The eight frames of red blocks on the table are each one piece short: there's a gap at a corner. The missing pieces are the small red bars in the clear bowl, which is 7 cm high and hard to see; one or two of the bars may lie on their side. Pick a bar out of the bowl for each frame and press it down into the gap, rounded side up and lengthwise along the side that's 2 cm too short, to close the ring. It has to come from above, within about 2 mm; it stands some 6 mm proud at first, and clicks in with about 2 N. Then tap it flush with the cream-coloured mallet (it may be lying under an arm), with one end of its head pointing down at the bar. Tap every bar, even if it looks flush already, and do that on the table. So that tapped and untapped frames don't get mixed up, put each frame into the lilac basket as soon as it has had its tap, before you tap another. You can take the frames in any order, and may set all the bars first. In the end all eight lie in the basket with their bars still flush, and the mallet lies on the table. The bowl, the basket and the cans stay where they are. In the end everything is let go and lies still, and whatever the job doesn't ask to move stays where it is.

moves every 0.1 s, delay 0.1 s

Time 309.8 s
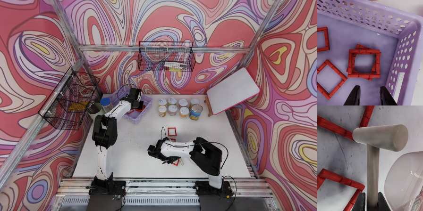C551 R537715321554580528575440528012 L466701410511582557598500480027

R500501500 L520468470503497499500
R500501500 L521470469503497499500
L516476472502497499500
R500501500 L519477470502497499500
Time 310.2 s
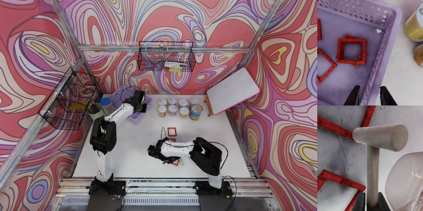C551 R537716321553580528575440528012 L473697401510582557598501481027

R500501500 L520479468503496499500
R500501500 L515481471502496499500
R500502500 L519482470503497498500
L520484470504496498500
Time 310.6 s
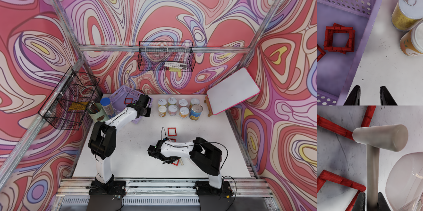C551 R537716321553580528575440528012 L480697392510582556598501481027

L514486474503496499500
R499501500 L517487474504496498500
R499502500 L519489473505496498500
L514489477505496498500
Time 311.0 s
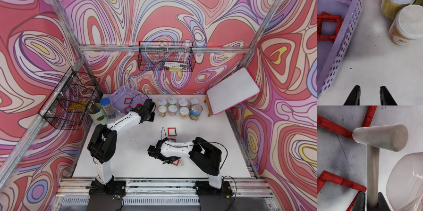C551 R537717321553580528575440528012 L486699383508583556598502482027

R500506498499500501490 L516493478505496497500
R500509496497500501490 L515496482505495497500
R500509496497500501490 L510495486505496497500
R498507496497500501490 L509496489505496497500
